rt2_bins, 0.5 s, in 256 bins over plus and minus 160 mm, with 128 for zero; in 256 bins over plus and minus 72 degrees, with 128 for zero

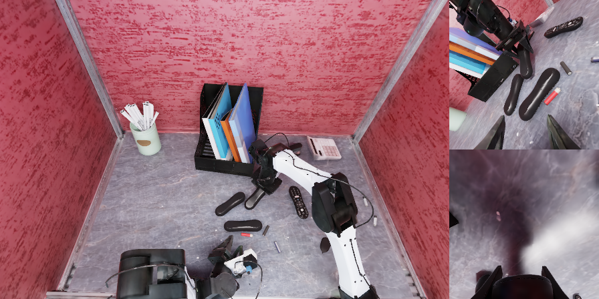R 411 -89 45, 6 0 -100, -67 -74 -4, 44. L 181 34 84, 89 -40 -21, -43 -61 -67, 50. Camera -111 81 910, 65 -1 -76, -1 -100 1

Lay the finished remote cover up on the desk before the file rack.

0 127 127 127 127 128 128 255 128 127 131 128 127 127 125
